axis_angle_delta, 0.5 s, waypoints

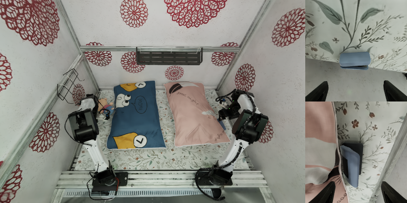R 363 -469 101, -1 1 -100, 14 -99 -1, 73. L 342 503 67, -14 37 -92, -95 -32 2, 88. Camera -127 64 892, 64 -1 -77, -1 -100 1

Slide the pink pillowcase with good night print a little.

right position: 0.0 0.1 0.0; rotation: -0.79 -0.33 -0.52 0.9; gripper: 7.3
left position: 0.2 0.3 -0.2; rotation: 0.54 -0.61 0.58 0.6; gripper: 8.8
